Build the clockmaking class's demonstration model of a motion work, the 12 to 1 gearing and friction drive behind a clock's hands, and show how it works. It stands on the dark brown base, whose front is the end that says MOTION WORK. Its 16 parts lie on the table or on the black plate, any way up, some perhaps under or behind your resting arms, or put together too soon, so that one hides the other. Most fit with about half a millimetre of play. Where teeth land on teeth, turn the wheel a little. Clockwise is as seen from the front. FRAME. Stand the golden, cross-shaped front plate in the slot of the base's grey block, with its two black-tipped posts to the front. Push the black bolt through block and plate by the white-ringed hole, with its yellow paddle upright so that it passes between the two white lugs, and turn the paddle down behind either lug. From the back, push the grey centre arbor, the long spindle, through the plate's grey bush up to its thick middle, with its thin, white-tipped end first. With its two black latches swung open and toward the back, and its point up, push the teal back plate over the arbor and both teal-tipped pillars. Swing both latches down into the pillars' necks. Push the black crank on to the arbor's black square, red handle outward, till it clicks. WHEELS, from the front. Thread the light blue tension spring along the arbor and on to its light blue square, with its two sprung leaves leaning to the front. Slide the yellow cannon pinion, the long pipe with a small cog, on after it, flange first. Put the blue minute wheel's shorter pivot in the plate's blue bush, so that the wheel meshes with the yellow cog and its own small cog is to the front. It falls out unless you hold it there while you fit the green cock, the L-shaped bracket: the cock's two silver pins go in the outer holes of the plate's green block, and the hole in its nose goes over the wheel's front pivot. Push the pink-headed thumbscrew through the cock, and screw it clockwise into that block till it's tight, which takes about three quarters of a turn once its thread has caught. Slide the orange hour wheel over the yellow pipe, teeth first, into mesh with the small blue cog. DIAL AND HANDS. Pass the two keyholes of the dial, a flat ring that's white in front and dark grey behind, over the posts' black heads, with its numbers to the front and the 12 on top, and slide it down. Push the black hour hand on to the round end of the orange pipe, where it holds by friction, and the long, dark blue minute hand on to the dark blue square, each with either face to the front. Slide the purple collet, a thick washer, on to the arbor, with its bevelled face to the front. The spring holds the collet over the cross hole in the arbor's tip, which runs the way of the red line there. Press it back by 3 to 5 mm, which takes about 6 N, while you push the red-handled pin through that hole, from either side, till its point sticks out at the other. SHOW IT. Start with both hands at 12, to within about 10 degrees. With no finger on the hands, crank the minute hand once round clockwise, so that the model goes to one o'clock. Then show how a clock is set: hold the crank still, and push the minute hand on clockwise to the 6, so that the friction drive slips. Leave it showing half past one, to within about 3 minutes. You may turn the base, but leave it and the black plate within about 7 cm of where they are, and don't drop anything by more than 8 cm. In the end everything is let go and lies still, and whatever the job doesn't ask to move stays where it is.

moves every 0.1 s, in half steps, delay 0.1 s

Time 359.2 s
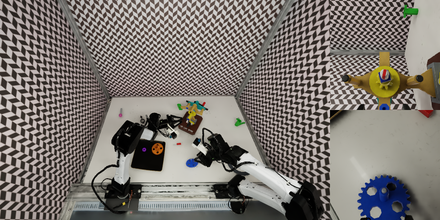C551 R544699320442581514556527578031 L524680378597502525499600495033

R502520496494508494500
R500518498496508496500
R500512502498508496500
R502506506500506498500
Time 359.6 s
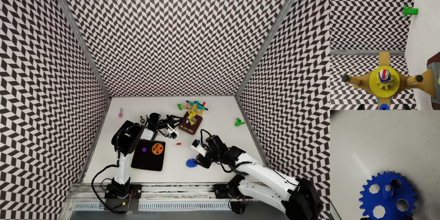C551 R543701319444582511558529576031 L524680378597502525499600494033

R505502508502506498500
R505502508502506498500
R505502508502506498500
R505502508502506498500
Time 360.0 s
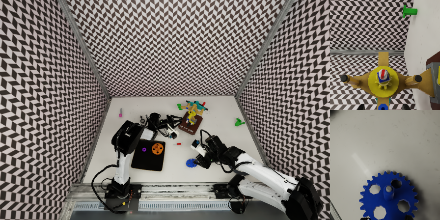C551 R543701319444582512558529576031 L524680378597502525499600494033

R504502506
R502502504
hold
hold
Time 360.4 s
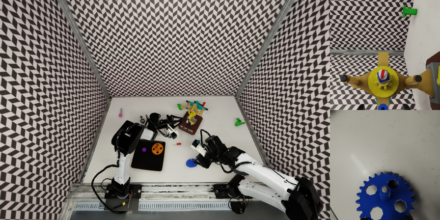C551 R543702319445582513560528575031 L524680378597502525499600494033

hold
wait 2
R488508507502500502500
R477516514504502506500
R477516514504500504500
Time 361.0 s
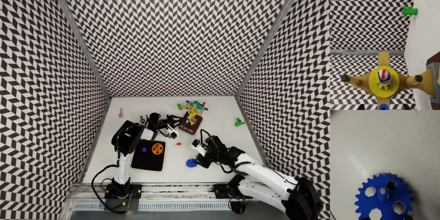C551 R543702320445582514560528575031 L524680378597502525499600494033

R477518514
R475514514504500504500
R477516510
R482518505
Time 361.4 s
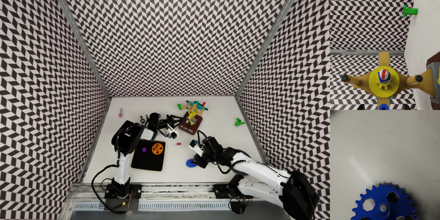C551 R540706321444582514560528575031 L524680378597502525499600494033

R486516505502500500500
R490516503
R490516501498500498500
R492516499
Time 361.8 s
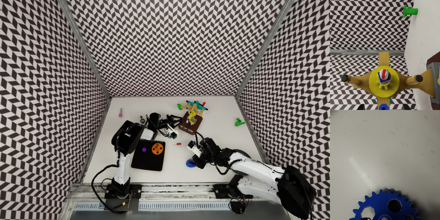C551 R538709321444582514560527575031 L524680378597502525499600494033

R492514499
R494510500
R496504502
hold
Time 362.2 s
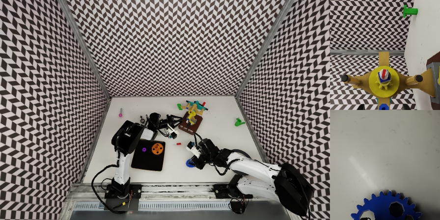C551 R537711321445582514560528575031 L524680378597502525499600494033

hold
hold
R500502500498498498470
R500502500500498498470
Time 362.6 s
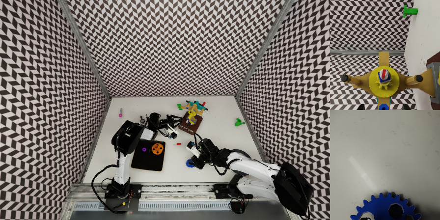C551 R537711321445582514560528575012 L524680378597502525499600494033

R498500500500498500489
R500500500500500500490
R500500500500500500490
R500500500500500500490
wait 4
R498476500
R498452502
R526442506500500496490
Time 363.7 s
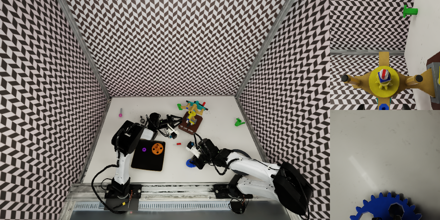C551 R537711321445583513560528575011 L524680378597502525499600494033

R553438510504498494490
R569454507501498490490
R582474490495494488490
R585486476493488488490
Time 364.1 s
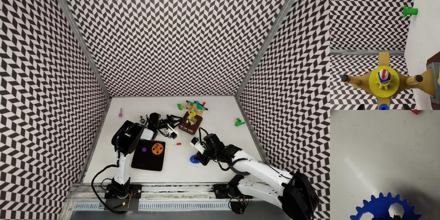C551 R544702324448584517563524574011 L524680378597502525499600494033

R590486472493488490490
R562484474496486494490
R555480462494484498490
R557476452494484502490
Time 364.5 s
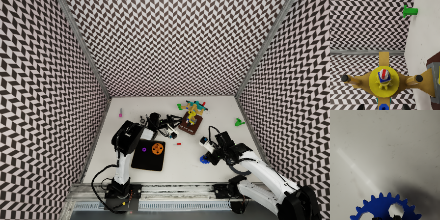C551 R559702323455588514565522573011 L524680378597502525499600494033

R568472445494486504490
R549474452496486506490
R536444463495482510490
R533412478495482516490
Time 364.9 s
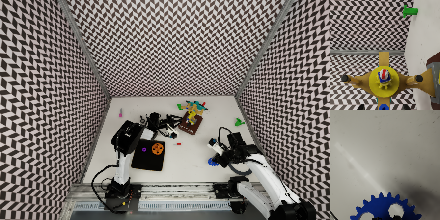C551 R570699318456589513565522573011 L524680378597502525499600494033

R518394525497484514490
R496398556497482512490
R468428562493480511490
R462448563493488509490
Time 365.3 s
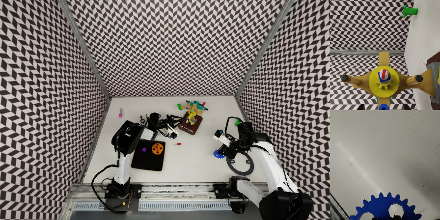C551 R574685330453588511561523576011 L524680378597502525499600494033

R460458557496494506490
R469466540498500506490
R467474546498502506490
R461478551496504504490
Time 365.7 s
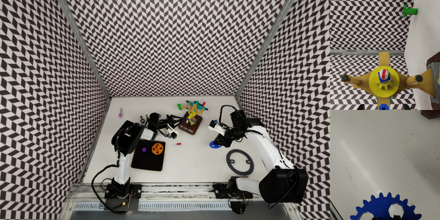C551 R569681339452588508558524578011 L524680378597502525499600494033

R451478568
R461482551
R461486549
R455488549500504500490
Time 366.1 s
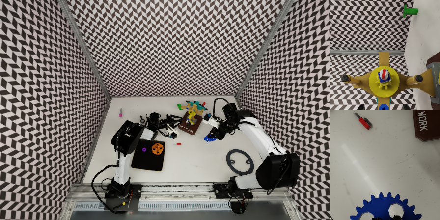C551 R563680349452587507557526578011 L524680378597502525499600494033

R442488560
R455490547
R455494545
R449494544
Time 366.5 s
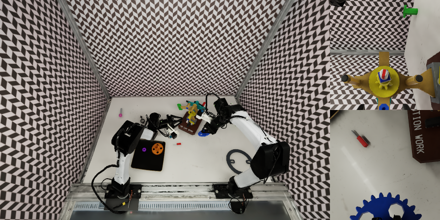C551 R555680357452588506556526578011 L524680378597502525499600494033

R434496553
R447496542
R447498538
R443500538
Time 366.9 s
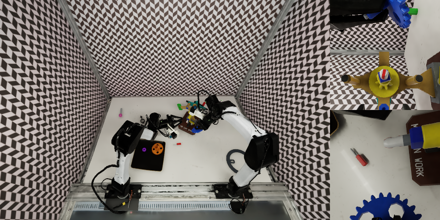C551 R546681363452588505556526579011 L524680378597502525499600494033

R427500543502504504490
R442502534
R442504530
R436502531
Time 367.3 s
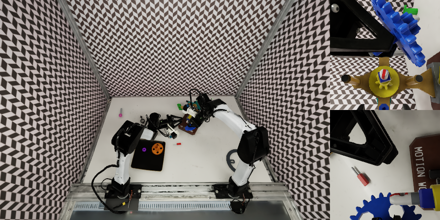C551 R535684369452588506556526579011 L524680378597502525499600494033

R420504536
R436504527
R418500538509500511490
R393496546515498519490
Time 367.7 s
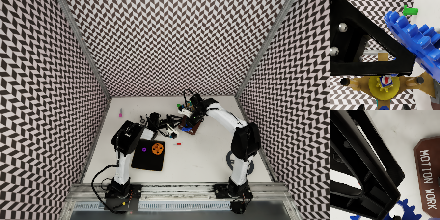C551 R531688369459591500561527574011 L524680378597502525499600494033

R368498555520494523490
R377496553522494525490
R377496549522494525490
R401488543522496525490 L504500494
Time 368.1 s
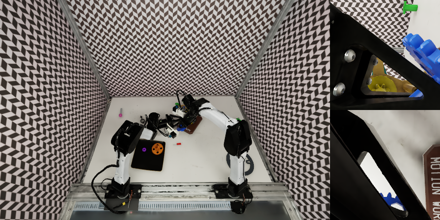C551 R523691370460592499562527574011 L523681380596503527499600494033

R411476548526494526490 L507498489
R417476546526490528490 L511496485502506498500
R419476544526488528490 L511498483502508498500
R419476544526488528490 L511498483502508498500
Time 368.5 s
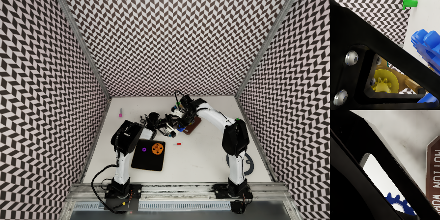C551 R521692370461592499564527571011 L522681381596503529499600493033

R419476544526488528490 L511496483502508498500
R419476546526488528490 L511496485502506498500
R417476546526488528490 L511498485502506498500
R417476546528488530490 L509498485502506498500
R417476546528486530490 L509496487504506500500
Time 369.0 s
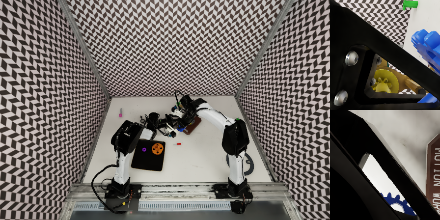C551 R521692370462593499565528570011 L522681381596503529500600493033

R417476548528486530490 L507496487504506500500
R415476548528486530490 L507496487502506500500
R415476548528486530490 L507496487502506500500
R415476548530486530490 L505498490
R415476548530486530490 L505496490504504500500
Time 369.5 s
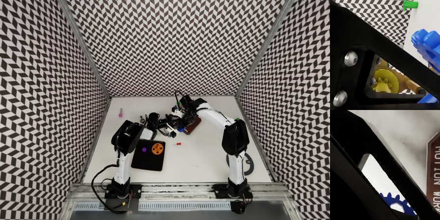C551 R522692370462593498566528570011 L522681381596503528500600492033

R415476550530484532490 L505496490504504500500
R415476550530484530490 L505496490504504500500
R415476550530484532490 L505496490504504500500
R415476550530484532490 L505496490504504500500
R413474550530484532490 L503496492
R413474550532484532490 L503496492
R413474550532484532490 L503496492504504500500
R413476550530484532490 L503496492
R413476552530484532490 L503496492
R500500500500500500490 L503496492
L503496492
R496500502 L503496492
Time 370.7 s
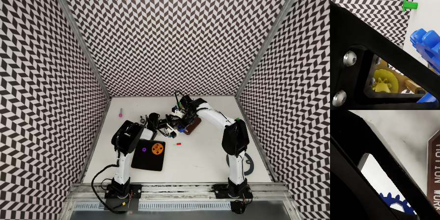C551 R522692369463593497566528569011 L523681380596503528500600492033

R492498505 L502492496
R491498509504498504490 L500492498
R491498509504498504490 L500492498
R510490501508496505490 L500492498
R528484494511496507490 L500492498
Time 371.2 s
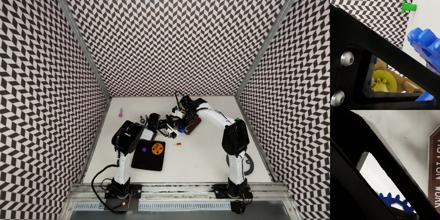C551 R523692368464593496567529569011 L523682379596503527499600492033

R545478489513494509490 L500492500
R553472488513492511490 L493494511
R553468490515492513490 L484500525498490500500
R555460486513492515490 L477508540490482503500
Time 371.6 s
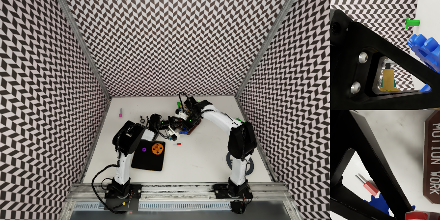C551 R530692365463593499565527571011 L527679373599499516501600499033

R555452480513492515490 L477514544488478505500
R552448476513492515490 L479516542488478505500
R554452474513490515490 L482514535488482505500
R554458470511490515490 L488510525490486503500
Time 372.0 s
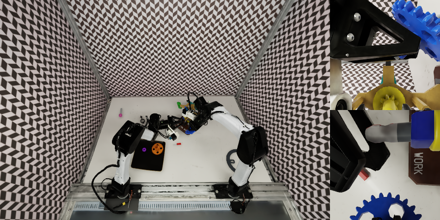C551 R540687363459591504563525573011 L525680376598501521500600497033

R550462472509490513490 L495506514494492502500
R542466473507490514490 L498500506
R534468472505490512490
R522476472503492510490 L500494500
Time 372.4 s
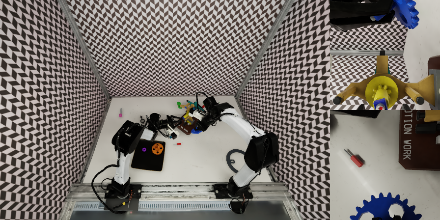C551 R548683362455589508561524576011 L524681378597503525499600494033

R518478471501494508490 L500494498
R516480473501494508490
R518480473499494508490
R518478475501496508490
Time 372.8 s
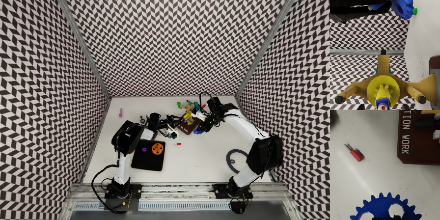C551 R550682361454589509559523577011 L524681378597503525499600494033

R516478473501496510490
R516478473499496510490
R514480475499496508490
R508482477499496508490
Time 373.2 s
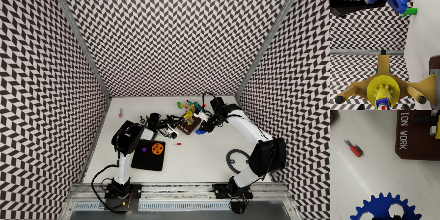C551 R553681360453588509559523578011 L524680378597503525499600494033

R504484478499496508490
R500484478499496508490
R500484478498498506490
R501486480496498506490
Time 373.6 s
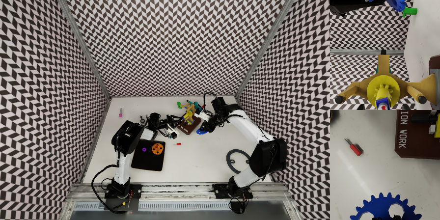C551 R554681360453588509558523578011 L524680378597503525499600494033

R501486480496498506490
R501488482498498506490
R501492488
R500498494
